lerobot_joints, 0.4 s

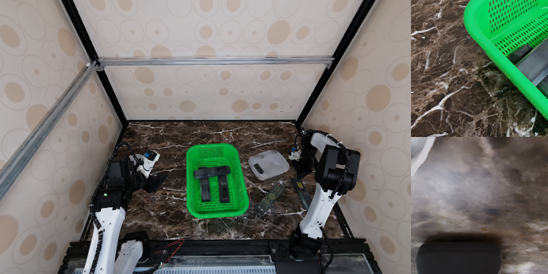R joints -17 121 90 -72 6 -26, 319 -424 44, -26 -3 -97, 17 -99 -1, 6. L joints 7 45 44 -41 32 27, 248 245 223, 68 -46 -57, -56 -83 0, 72. Camera -129 65 881, 65 -1 -76, -1 -100 1
{"right_j1.pos": -17.5, "right_j2.pos": 120.7, "right_j3.pos": 89.7, "right_j4.pos": -72.3, "right_j5.pos": 6.4, "right_j6.pos": -26.2, "right_grip.pos": 6, "left_j1.pos": 6.7, "left_j2.pos": 45.5, "left_j3.pos": 43.7, "left_j4.pos": -41.2, "left_j5.pos": 32.0, "left_j6.pos": 26.8, "left_grip.pos": 77}

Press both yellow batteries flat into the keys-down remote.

{"right_j1.pos": -19.2, "right_j2.pos": 109.2, "right_j3.pos": 81.2, "right_j4.pos": -69.9, "right_j5.pos": 4.3, "right_j6.pos": -28.9, "right_grip.pos": 6, "left_j1.pos": 6.7, "left_j2.pos": 45.5, "left_j3.pos": 43.7, "left_j4.pos": -41.2, "left_j5.pos": 32.0, "left_j6.pos": 26.8, "left_grip.pos": 78}
